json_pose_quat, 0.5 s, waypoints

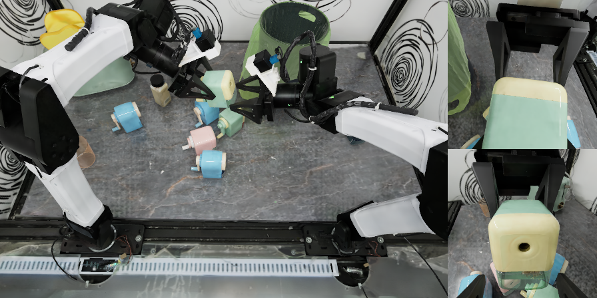R 290 -34 216, 22 94 -27, 97 -24 -4, 71. L 308 31 231, -14 -82 -56, -99 13 6, 56. Camera -129 -1 703, 49 0 -87, 1 -100 0
{"right": {"position": [0.290, -0.034, 0.216], "rotation": [0.386, -0.635, -0.482, -0.464], "gripper": 0.071}, "left": {"position": [0.308, 0.031, 0.231], "rotation": [0.370, 0.593, -0.653, 0.290], "gripper": 0.056}}

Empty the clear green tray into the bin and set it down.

{"right": {"position": [0.293, -0.029, 0.213], "rotation": [0.383, -0.632, -0.482, -0.471], "gripper": 0.068}, "left": {"position": [0.307, 0.031, 0.231], "rotation": [0.369, 0.594, -0.652, 0.293], "gripper": 0.040}}
